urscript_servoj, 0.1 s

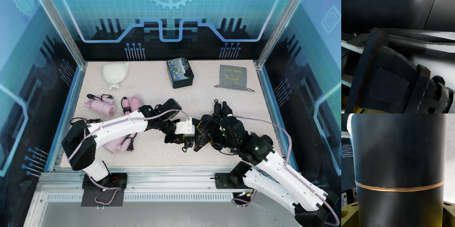R joints 42 36 37 -41 -4 78, 166 -137 187, 52 57 -64, -32 -57 -76, 65. L joints -55 92 68 -37 30 32, 150 -57 146, -18 -61 -77, -98 13 12, 0. Camera -172 -1 943, 50 0 -87, 0 -100 0
servoj([0.7294, 0.6276, 0.6484, -0.7179, -0.0768, 1.3588]) # right
rq_move(77) # right
servoj([-0.9621, 1.6108, 1.1900, -0.6530, 0.5282, 0.5537]) # left
rq_move(255) # left

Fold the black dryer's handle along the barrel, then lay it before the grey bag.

servoj([0.7271, 0.6441, 0.6511, -0.7364, -0.0854, 1.3532]) # right
rq_move(188) # right
servoj([-0.9636, 1.6041, 1.1930, -0.6198, 0.5470, 0.5508]) # left
